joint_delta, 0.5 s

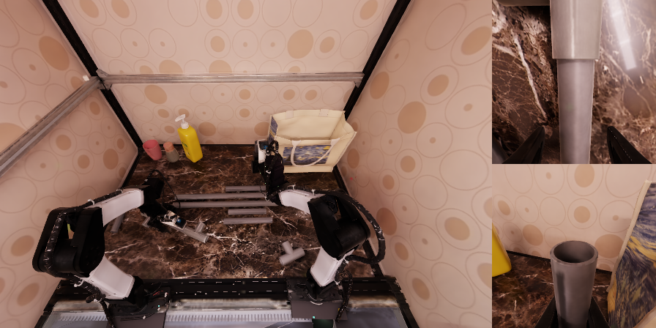R joints 26 101 54 40 9 0, 495 -138 207, 97 21 -14, 22 -98 1, 26. L joints -5 99 55 -49 12 111, 267 250 21, -5 -21 -98, -91 42 -4, 61. Camera -55 -51 795, 64 -4 -77, -6 -100 1

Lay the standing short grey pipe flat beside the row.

R512324523115334430474 L500500500500500500501
